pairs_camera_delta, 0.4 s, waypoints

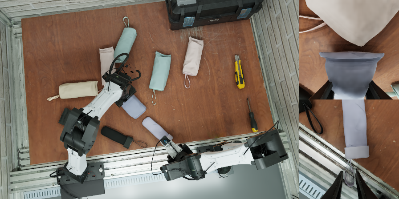R 104 226 1140, -27 -12 96, 72 -68 12, 30. L -116 -12 1195, -2 19 98, 72 -68 14, 53. Camera 1193, 1 -18 -98

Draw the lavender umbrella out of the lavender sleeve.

R: position x=-3 y=-8 z=-23 rotation rx=+1.9 ry=-1.8 rz=+0.7 grip=+40 | L: position x=-10 y=-7 z=-45 rotation rx=+0.2 ry=+0.3 rz=+0.2 grip=-9
